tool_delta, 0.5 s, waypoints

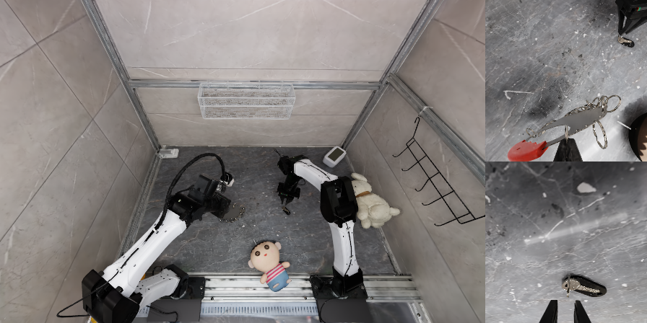R 216 864 448, -10 96 -26, 95 2 -32, 14. L -57 688 353, 41 79 45, 82 -11 -56, 2. Camera 905, 1 78 63, 100 -1 0

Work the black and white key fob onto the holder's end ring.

R498501513500493499499 L500500500500500500499
